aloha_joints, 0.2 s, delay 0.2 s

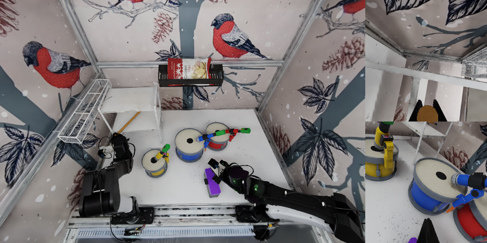R joints 61 47 18 8 20 -14, 198 -74 171, 72 60 -35, 69 -64 32, 0. L joints 10 81 26 44 -24 -100, 374 441 184, 80 57 -18, 10 16 98, 13. Camera -124 59 879, 65 -1 -76, -1 -100 0
[0.177, 1.410, 0.454, 0.774, -0.419, -1.739, 0.14, 1.063, 0.813, 0.308, 0.143, 0.355, -0.238, 0.00]

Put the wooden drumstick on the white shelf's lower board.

[0.164, 1.495, 0.445, 0.872, -0.433, -1.742, 0.00, 1.063, 0.813, 0.308, 0.143, 0.355, -0.238, 0.00]
